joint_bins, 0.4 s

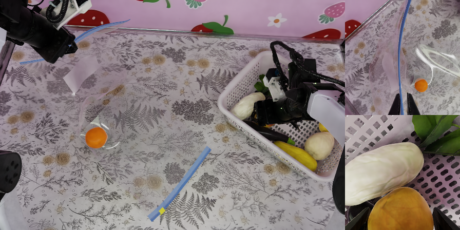R joints 1 113 77 -37 -13 -10, 427 -261 43, 30 21 -93, 25 -96 -14, 77. L joints -4 115 142 -91 16 34, 420 229 311, 40 -29 -87, -66 -75 -5, 8. Camera -17 4 839, 48 0 -88, 5 -100 2

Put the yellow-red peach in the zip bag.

128 129 128 128 128 128 97 128 128 128 128 128 128 0
